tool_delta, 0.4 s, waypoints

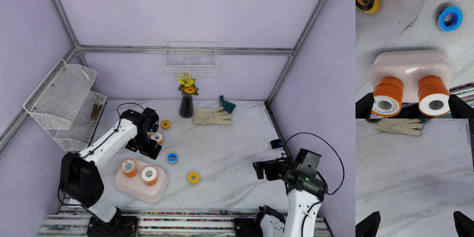R 373 690 342, -11 71 69, 99 0 16, 95. L -142 717 402, 0 100 2, 92 1 -39, 95. Camera 880, 0 76 65, 100 0 0

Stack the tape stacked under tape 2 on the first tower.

R500500500500500500501 L644415567506515438501
